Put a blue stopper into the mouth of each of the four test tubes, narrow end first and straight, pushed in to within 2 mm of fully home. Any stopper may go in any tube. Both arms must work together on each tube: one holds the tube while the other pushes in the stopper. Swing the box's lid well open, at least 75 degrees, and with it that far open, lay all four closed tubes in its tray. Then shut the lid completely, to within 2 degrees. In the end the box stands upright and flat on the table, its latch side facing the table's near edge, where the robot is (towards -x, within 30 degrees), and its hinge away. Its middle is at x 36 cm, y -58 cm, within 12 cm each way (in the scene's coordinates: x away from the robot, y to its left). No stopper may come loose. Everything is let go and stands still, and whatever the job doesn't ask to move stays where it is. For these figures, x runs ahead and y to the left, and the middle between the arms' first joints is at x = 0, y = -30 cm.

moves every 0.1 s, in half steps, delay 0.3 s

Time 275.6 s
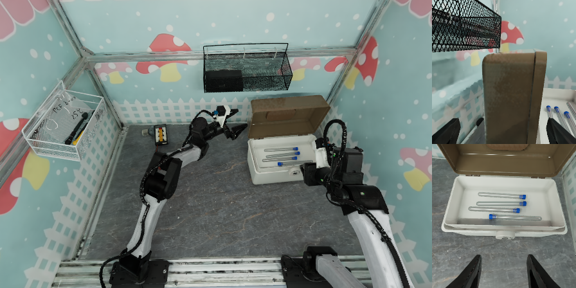C551 R577657352493566575599498512045 L524658414592482535537507407090

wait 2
L519490497
L540480496499500498500
L551478498
L555474500
L537488517
L520512535
L520532539495498503500
L525548539492498505500
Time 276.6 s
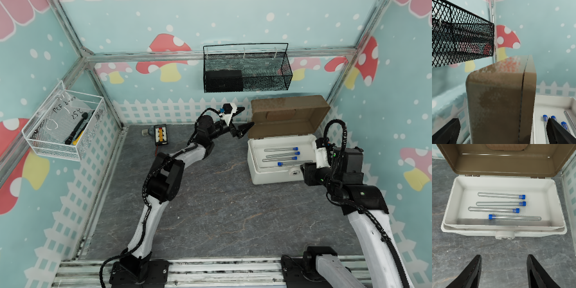C551 R577657352493566575599498511045 L533649411592479533535509407090

L531550533492498505500
L532544524493498504500
L529538519495498503500
L525536513
L525534513
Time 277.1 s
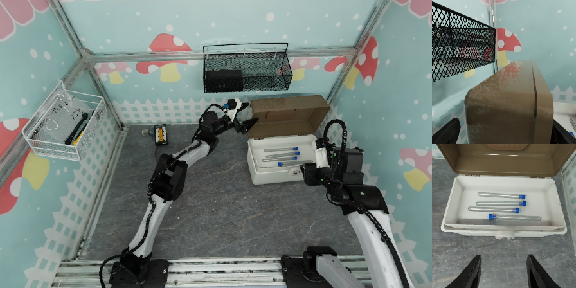C551 R577657352493566575599498511045 L536650416592479534536508407090

L524534515
L524532518
L525534517
L524536515496498505500
L519538514496498505500
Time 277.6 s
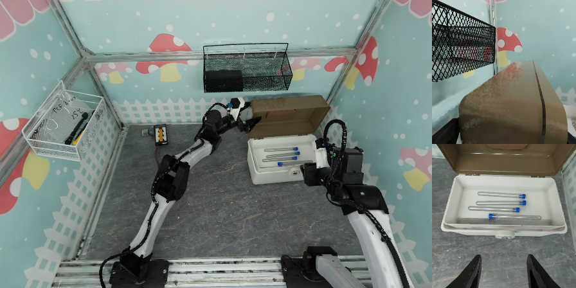C551 R577657352493566574599498511045 L539649417592479534536508407090

L513540513496498505500
L510540512
L509538511
L509538511
L508534509
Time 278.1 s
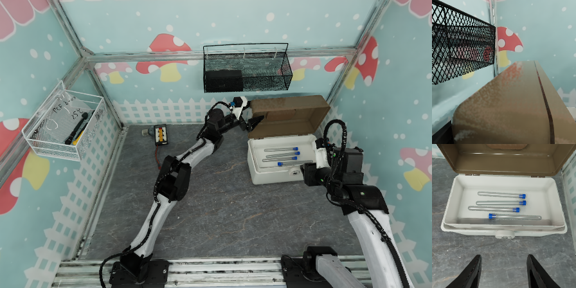C551 R577657352493566574599498511045 L541649418592480534536507407090

L506522506
L503504501
L501490497
L500486496
L498488497
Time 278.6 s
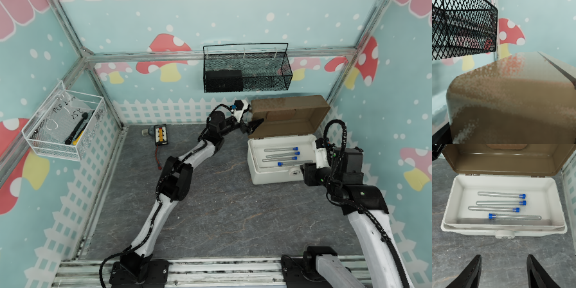C551 R577657352493566574599498511045 L542656419592483535537506407090

L499488498
L499490498
L499488498
L499492498
L499492498
L499494498
L499492491506500498500
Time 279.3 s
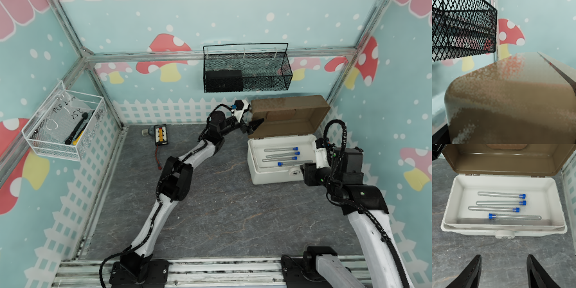C551 R577657352493566574599498511045 L542655419592482535537507407090

L501490483512500500500
L500490467521502503500
L501490454530502507500
L501476442540506510500
L503466431545510514500
L509466421550514518500
L511468414551516520500
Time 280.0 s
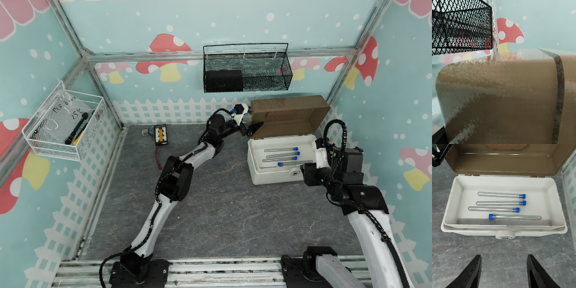C551 R577657352493566574599498511045 L541658417592482536539516409091

L514472410553518520500
L514478410553518520500
L514486410553516523500
L513492413551514524500
L510498415551514524500
